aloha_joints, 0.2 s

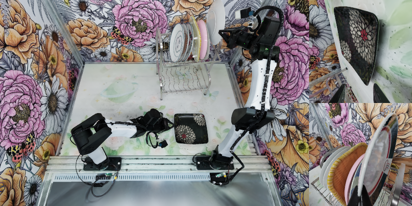R joints -13 109 134 -44 -54 -10, 484 -280 478, 73 66 -19, 65 -75 -10, 5. L joints -56 95 38 20 17 110, 190 -68 83, 19 -80 -57, 1 58 -81, 39. Camera -153 30 951, 50 -1 -87, -1 -100 1
[-0.984, 1.650, 0.666, 0.356, 0.290, 1.918, 0.42, -0.227, 1.905, 2.333, -0.769, -0.937, -0.182, 0.06]

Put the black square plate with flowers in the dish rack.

[-0.997, 1.713, 0.654, 0.437, 0.275, 1.908, 0.43, -0.224, 1.824, 2.109, -0.607, -0.951, -0.181, 0.00]
